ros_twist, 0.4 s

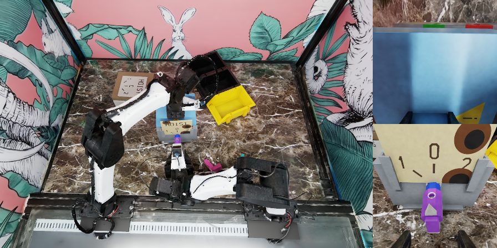R 195 44 78, 93 7 -35, 9 -100 2, 44. L 362 58 125, 29 2 -96, -96 -6 -29, 34. Camera -97 6 875, 47 1 -88, 2 -100 0

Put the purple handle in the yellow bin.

right_twist: {linear: {x: 0.000, y: 0.001, z: 0.001}, angular: {x: 0.00, y: 0.00, z: 0.00}}
right_gripper: {position: 0.045}
left_twist: {linear: {x: -0.001, y: 0.000, z: 0.000}, angular: {x: 0.00, y: 0.00, z: 0.00}}
left_gripper: {position: 0.000}
